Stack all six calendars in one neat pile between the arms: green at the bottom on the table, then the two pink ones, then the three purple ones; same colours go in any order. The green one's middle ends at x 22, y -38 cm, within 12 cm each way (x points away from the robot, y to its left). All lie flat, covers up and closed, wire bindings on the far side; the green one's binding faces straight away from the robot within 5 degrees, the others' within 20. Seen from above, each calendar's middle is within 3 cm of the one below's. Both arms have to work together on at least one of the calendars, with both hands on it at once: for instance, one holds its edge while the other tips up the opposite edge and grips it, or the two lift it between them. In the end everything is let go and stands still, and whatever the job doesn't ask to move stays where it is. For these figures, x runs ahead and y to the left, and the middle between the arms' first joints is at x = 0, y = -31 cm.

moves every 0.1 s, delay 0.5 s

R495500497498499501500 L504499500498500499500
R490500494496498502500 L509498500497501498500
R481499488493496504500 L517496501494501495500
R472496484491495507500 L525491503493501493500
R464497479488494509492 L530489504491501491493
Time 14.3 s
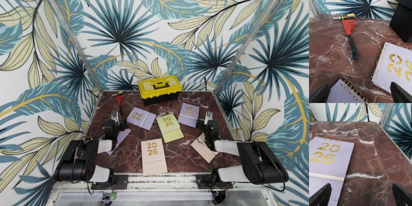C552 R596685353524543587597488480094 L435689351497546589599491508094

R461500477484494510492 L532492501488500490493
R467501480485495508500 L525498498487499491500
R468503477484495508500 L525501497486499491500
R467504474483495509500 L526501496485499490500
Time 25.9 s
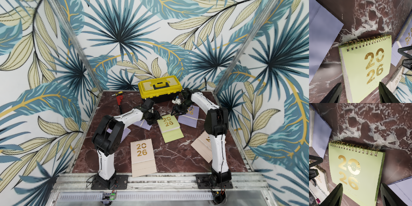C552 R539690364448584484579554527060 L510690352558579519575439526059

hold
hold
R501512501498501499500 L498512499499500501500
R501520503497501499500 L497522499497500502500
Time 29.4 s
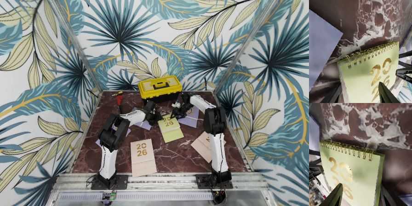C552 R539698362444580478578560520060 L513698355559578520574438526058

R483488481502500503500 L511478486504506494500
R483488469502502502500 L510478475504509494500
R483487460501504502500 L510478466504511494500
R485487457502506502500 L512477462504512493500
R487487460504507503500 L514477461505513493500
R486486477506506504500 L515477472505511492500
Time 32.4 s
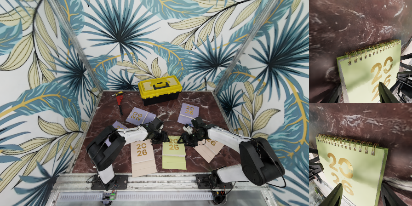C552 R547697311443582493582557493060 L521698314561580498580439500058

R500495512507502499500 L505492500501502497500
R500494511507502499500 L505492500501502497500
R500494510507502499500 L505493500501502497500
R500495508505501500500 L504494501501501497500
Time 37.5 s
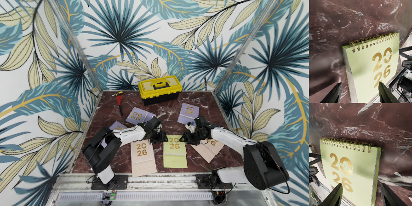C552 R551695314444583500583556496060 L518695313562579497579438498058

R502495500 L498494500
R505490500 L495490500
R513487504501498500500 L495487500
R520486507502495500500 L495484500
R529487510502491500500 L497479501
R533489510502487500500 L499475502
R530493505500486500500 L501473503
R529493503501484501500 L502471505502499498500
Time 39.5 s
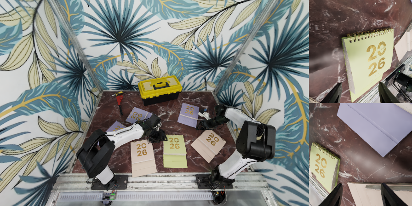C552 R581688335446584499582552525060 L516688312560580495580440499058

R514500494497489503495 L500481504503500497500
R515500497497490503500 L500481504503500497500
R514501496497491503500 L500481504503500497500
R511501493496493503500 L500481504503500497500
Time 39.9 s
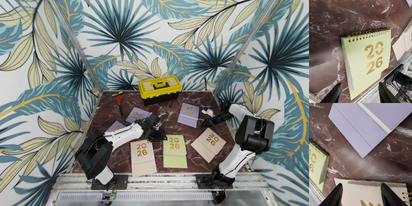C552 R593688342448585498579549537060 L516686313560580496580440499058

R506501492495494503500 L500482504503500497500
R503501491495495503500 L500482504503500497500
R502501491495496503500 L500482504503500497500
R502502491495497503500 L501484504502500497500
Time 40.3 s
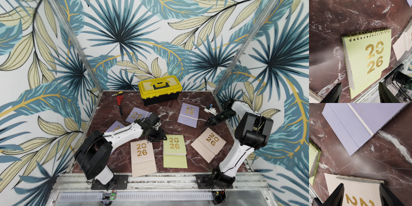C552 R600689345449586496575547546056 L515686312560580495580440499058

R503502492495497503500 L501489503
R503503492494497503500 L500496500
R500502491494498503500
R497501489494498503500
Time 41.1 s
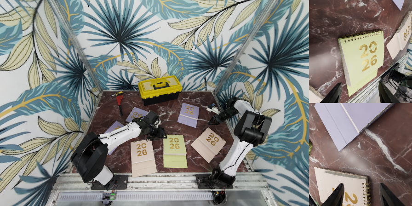C552 R607690348450587494572545553056 L515681314562579498579438497058

R495499491495500503500
R496499493496500502500
R497500496497500502500
R498500498
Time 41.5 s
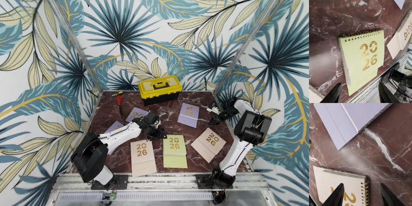C552 R607691348450586493571545554056 L515681313562579497579438498058

hold
hold
R500499502
R500499502
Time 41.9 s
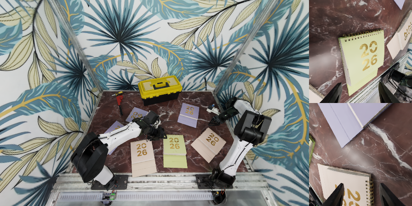C552 R606690346448585489570549552056 L515681313562579497579438498058

hold
hold
hold
R499507500
R498513499
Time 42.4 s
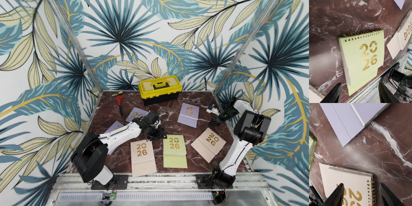C552 R606691345448585488570550551056 L515681313562579497579438498058

R498517499
R497519498
R498518500
R498517500500500500500
R498515500
R497514498
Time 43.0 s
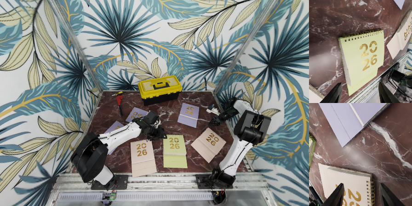C552 R606691345448585488570550552056 L515681313562579497579438498058

R492507495
R488501492501499500500
R479497486500494501500
R471492482500489501500
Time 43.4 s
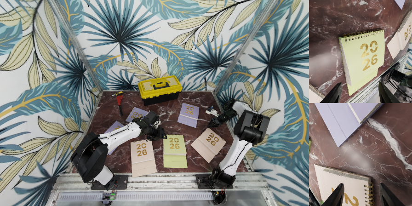C552 R606695345448585488570550552056 L515681313562579497579438498058

R466491482501483501500
R467491481501480500500
R470491481502479500500
R472492478501478499500
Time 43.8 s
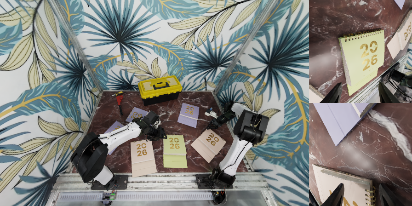C552 R604698342447584486569552550056 L515681313562579497579438498058

R474492477501478498500
R476493478500478498500
R480493479500480498500
R483493480500482498500
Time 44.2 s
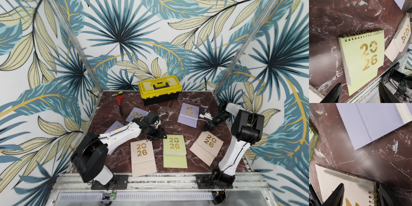C552 R594698338448582477559554560056 L515681313562579497579438498058

R493493490503489497500
R501492501506494496500
R509490505505500496500
R513489506504504497500
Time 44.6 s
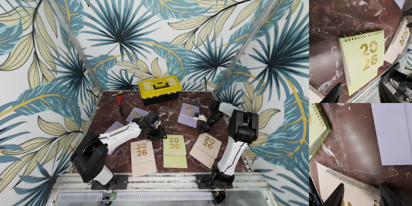C552 R586697334453582468544554572056 L515681313562579497579438498058

R513481503503507497500 L508500501
R513474497501510497500 L516500501
R512471489499515497500 L527500501500501500500
R512471484498519498500 L536501503
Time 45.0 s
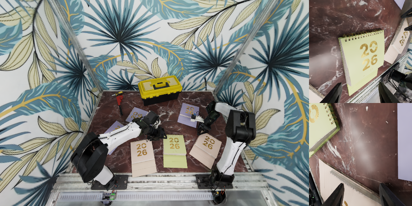C552 R582697332456582463537553576056 L515681313562579497579438498058

R512477479496523499500 L542502504500501501500
R511483475494526500500 L542504505
R510488476494527500500 L542504505500500501495
R510490478495527500500 L542504505500500501495
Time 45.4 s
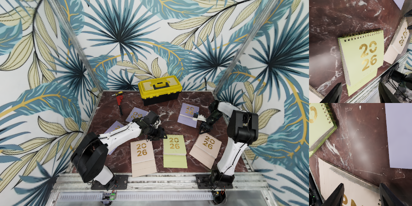C552 R586694333455583468542552575056 L516681313562578497578438498058

R511492481496527499500 L541505504
R512494483497527499500 L542505504500500502500
R512496483497528499495 L541506503
R512497484497528499495 L541508502
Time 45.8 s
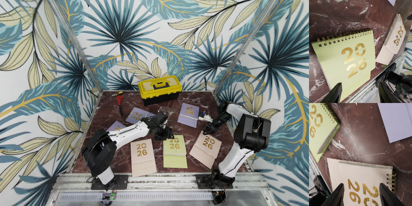C552 R591688327450583475558553562056 L528680313562578495578437495057

R512498484497527498500 L539512501499500504500
R513499485497527498500 L538514500498500504500
R513501484497527498500 L537518500498500504495
R514503484497527498500 L536520499498500504495
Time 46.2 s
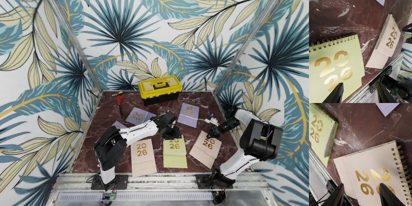C552 R595686320444581484571557541055 L541680314563577494577436493054

R513505484498526498500 L535523498498500505500
R512505487498524498500 L532523498499500505500
R509504491499519498500 L524522498499500505500
R508504494499516498500 L518522498499500504500
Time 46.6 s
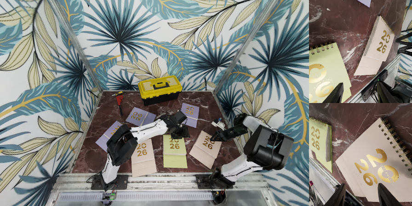C552 R600686314442581495580558517051 L554680315564577494576436491053

R507505495500514498500 L515521498498499504500
R506505494500513498500 L514520498499499504500
R505504495500511498500 L514519497499500504500
R504503497501509497500 L512518496499500504500
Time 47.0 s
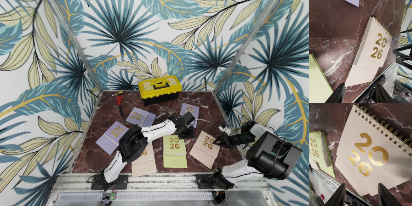C552 R604687308442581506581558493051 L565683316563577493576436490049

R504503498501508497500 L510518497499500504500
R503503497501507498500 L509519497499499504500
R504503497501507498500 L509520497499499504500
R504503497501507498500 L509520497499500504500
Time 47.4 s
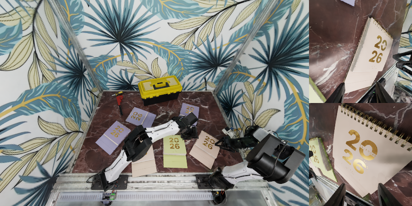C552 R606689305443582511579558481051 L569685316563577492577437489049

R502502498501506498500 L507518497499500503500
R501501499501504498500 L505516497499500503500
R500501500502503498500 L503515497499499503500
R500501500502502498500 L503514497499499503500
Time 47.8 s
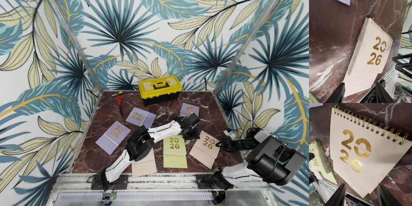C552 R607689304445582514578557475051 L572686316563577492577437489049

R500501500502502498500 L503514497499499503500
R500500501502502497500 L503514497499500503500
L503513497499500503500
L502509498
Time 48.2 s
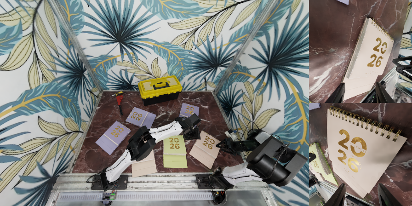C552 R608690303445582516577557471051 L573688316563578492577437489049

L500503499
hold
L500498501
hold
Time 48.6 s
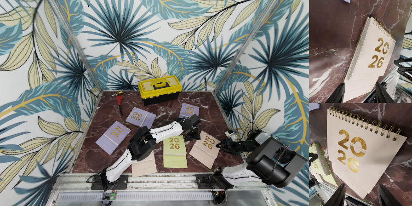C552 R608690303446583517577556471051 L574690316562578492578438490049

hold
hold
R500500499499502501500 L502497501501501499500
R500500498499504501500 L504495502502501498500
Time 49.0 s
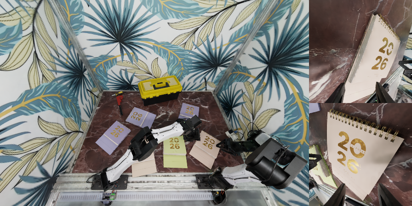C552 R608690304448583519578556471051 L574692315560579491579439490049

R499500496500509501500 L509493504505503496507
R500500494500513500500 L512494505507505495507
R502500494500517499500 L518495507510507493512
R503500495500519499500 L521499508512508491508
R503503496500518499500 L520502507511508492509
R503504497500515500500 L518502506510507493505
R503509500500510500500 L511515503507505496500
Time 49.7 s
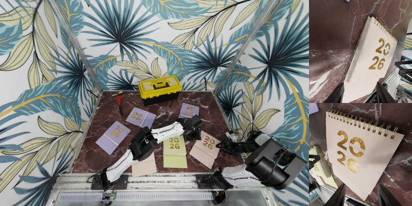C552 R608691303447583519576556468051 L575690316561579492578438489052

R503513502501506500500 L505526501504503499500
R503512502 L501530499502503500500
R504513502 L497537497500502502500
R504513502 L496536497500502503500
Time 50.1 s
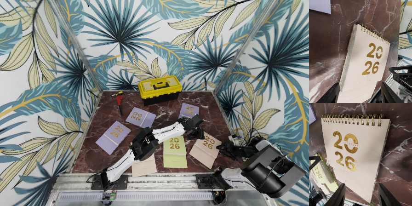C552 R607691300452583529569556453051 L580689318565575495573435479067

R503514501 L497530497
R502513502 L498529497
R502512503 L496533495499502503500
R501511504500500500500 L494536493499501504500
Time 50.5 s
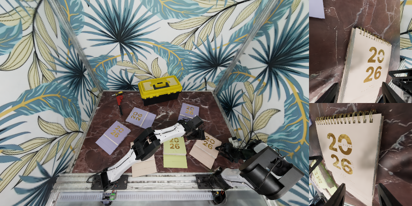C552 R607694299454583532566556449051 L581694319566575496572435476068

R499508505 L495537491498501505500
R497506506 L495537489498501506500
R496506506 L494538487497501508500
R495505505 L495537486497501508500
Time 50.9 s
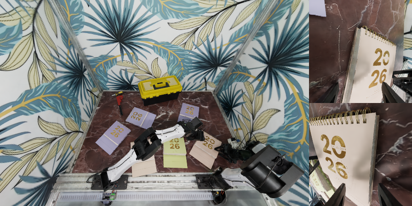C552 R607697299454583533565556449051 L582696319568573496571434475068

R495504504 L495536485496501509500
R496504502 L494536486496501509500
R497504501 L492536486496501509500
R497504501 L492536486496501508500
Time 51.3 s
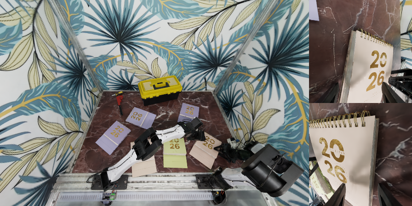C552 R606698301454582534564557449051 L584696319570571497568432473068

R497504501 L492536486496502508500
R497503501 L492536486496502508500
R497504501 L492536486496502508500
R497504501 L492536486496502508500
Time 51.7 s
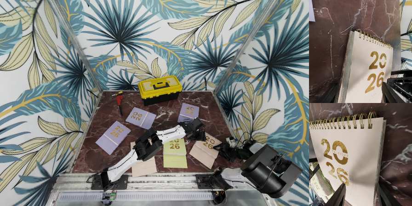C552 R606699302455583534564556448051 L585696319569572498569433473068

R497504501 L492536486496502508500
R494501502500498502500 L497531482496503505500
R491499503502499504500 L501525478495505502500
R489497504503499506500 L505520474495507500500
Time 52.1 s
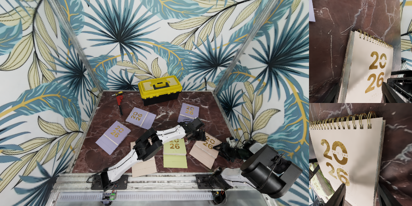C552 R606699302455583534564556448051 L585696319569572498569433473068

R486495505504499508500 L509515470495509498500
R485493506504499509500 L511511468494510496500
R483490507505499510500 L513507466494511495500
R486485508506499508500 L515500467495510494500
R488481510507499507500 L516493468495510494500
R488469510507499507500 L518476469496510493500
R488458510507499507500 L519459469497511492500
R487447510506498507500 L516442470497510491500
R483442508506497508500 L513429471498509490500
R469448506504493510500 L497434470497507490500
R457457505503489511500 L484433471498504490500
R458469503501489511500 L486435475499503488500
R456476503501489511500 L486438482501501485500
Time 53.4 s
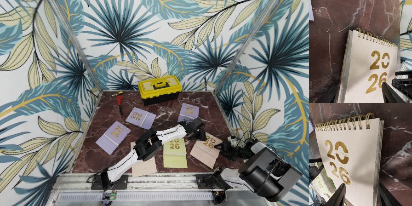C552 R606695302456583534565556448051 L585695319568573497570434474068

R455480504501488510500 L485443488503499483500
R457483504501489510500 L488448490503499482500
R456485504501488509500 L488446495505497481500
R455488504500488509500 L487447500507495480500
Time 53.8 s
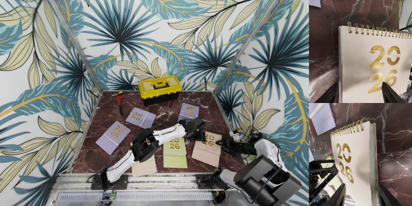C552 R602680305455582534570556456051 L578688314564576495573436476068

R457490504500488508500 L488449501507496480500
R456491505501488508500 L487448502508495480500
R456492507501488507500 L486447504509494479500
R459492507501489507500 L489450503509495480500
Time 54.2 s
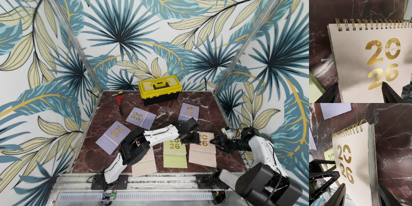C552 R592677305449582527575558466051 L566685309563578495576438480068

R457494508501489507500 L488451503509496480500
R456495510501489507500 L486453504509496479500
R455496510501488507500 L486456504509496480500
R454499511501489507500 L485458503509497480500
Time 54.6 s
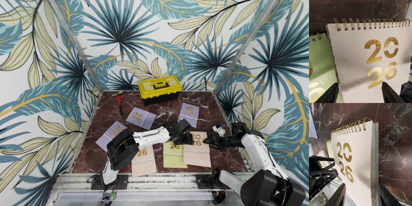C552 R580676305444581517578558478051 L554683308563577501577437485068

R453501513502489506500 L485461504510496480500
R454501513503489506500 L487464504509497480500
R457510512503490506500 L491472505510497480500
R460517511502491505500 L495478507510498480500
